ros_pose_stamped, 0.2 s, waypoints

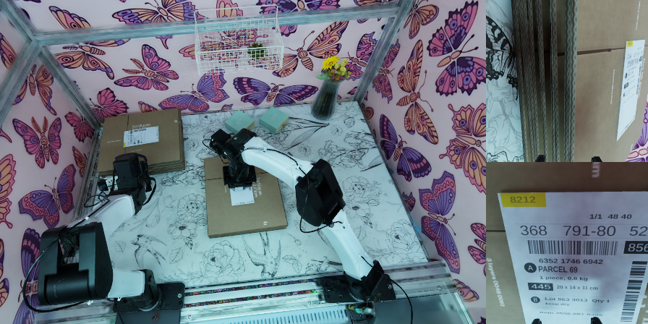R 323 33 70, -4 6 -100, 8 -99 -7, 32. L 386 372 105, 73 27 -62, 63 9 77, 30. Camera -82 12 876, 53 0 -85, -4 -100 -3
right_pose: {position: {x: 0.3226, y: 0.0327, z: 0.0698}, orientation: {x: -0.998, y: -0.042, z: 0.016, w: 0.032}}
right_gripper: {position: 0.0324}
left_pose: {position: {x: 0.3861, y: 0.3715, z: 0.1049}, orientation: {x: 0.564, y: 0.703, z: 0.372, w: 0.223}}
left_gripper: {position: 0.0298}

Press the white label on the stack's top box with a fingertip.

right_pose: {position: {x: 0.3248, y: 0.0349, z: 0.0585}, orientation: {x: -0.999, y: -0.037, z: 0.010, w: 0.038}}
right_gripper: {position: 0.0321}
left_pose: {position: {x: 0.3861, y: 0.3715, z: 0.1049}, orientation: {x: 0.564, y: 0.702, z: 0.373, w: 0.224}}
left_gripper: {position: 0.0301}
